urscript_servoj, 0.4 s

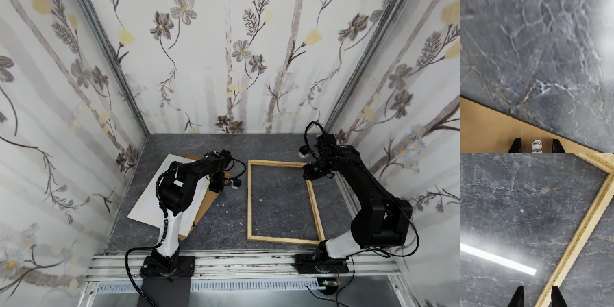R joints -1 87 75 -63 -5 -20, 321 -291 166, 25 9 -96, 34 -94 0, 18. L joints -28 120 83 -53 1 65, 342 120 16, 0 0 -100, -100 9 0, 23. Camera -137 74 880, 64 -2 -77, -2 -100 1
servoj([-0.0168, 1.5200, 1.3070, -1.1013, -0.0925, -0.3568]) # right
rq_move(205) # right
servoj([-0.4926, 2.0884, 1.4494, -0.9283, 0.0157, 1.1413]) # left
rq_move(193) # left

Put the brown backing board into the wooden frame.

rq_move(209) # right
servoj([-0.4926, 2.0889, 1.4505, -0.9289, 0.0152, 1.1413]) # left
rq_move(255) # left
